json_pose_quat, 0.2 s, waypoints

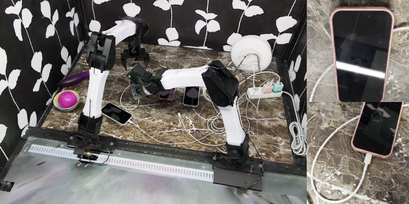R 232 138 125, 58 37 -73, 54 -84 0, 33. L 400 195 113, 0 0 -100, 30 -96 0, 90. Camera -642 -85 1025, 67 12 -74, 17 -98 -1
{"right": {"position": [0.232, 0.138, 0.125], "rotation": [0.103, -0.892, -0.262, -0.354], "gripper": 0.033}, "left": {"position": [0.400, 0.195, 0.113], "rotation": [0.000, -0.989, -0.150, 0.001], "gripper": 0.090}}

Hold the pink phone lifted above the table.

{"right": {"position": [0.232, 0.139, 0.125], "rotation": [0.097, -0.892, -0.265, -0.355], "gripper": 0.034}, "left": {"position": [0.401, 0.195, 0.108], "rotation": [-0.001, -0.988, -0.152, 0.006], "gripper": 0.091}}
